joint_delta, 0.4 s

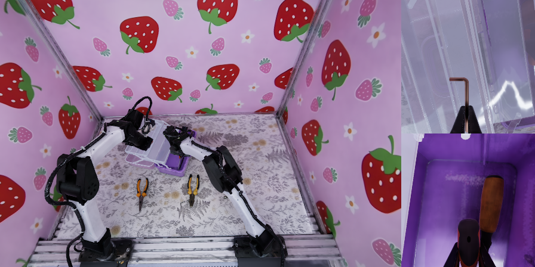R joints 41 137 110 -38 14 46, 458 22 41, 48 8 -88, -13 -98 -16, 22. L joints -14 112 94 -52 5 13, 435 181 124, 30 -16 -94, -46 -89 0, 4. Camera -121 -100 900, 63 2 -78, -2 -100 -3

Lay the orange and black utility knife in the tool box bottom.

R501500512496502505516 L500500500500500500496
